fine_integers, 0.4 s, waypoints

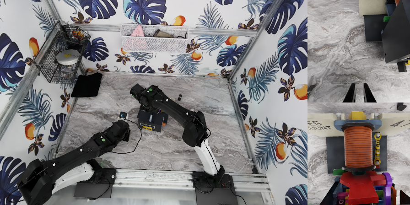R 354 26 143, 37 -11 -92, -24 -97 2, 0. L 239 173 107, 70 -14 -70, -21 -98 -2, 11. Camera -144 17 936, 56 0 -83, 3 -100 2
35437,2553,14334,29938,-3576,6030,0,23858,17331,10721,28230,-3104,11810,1113

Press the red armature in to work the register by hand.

32503,3338,15732,30269,-3251,5707,0,23843,17328,10700,28230,-3104,11810,1050
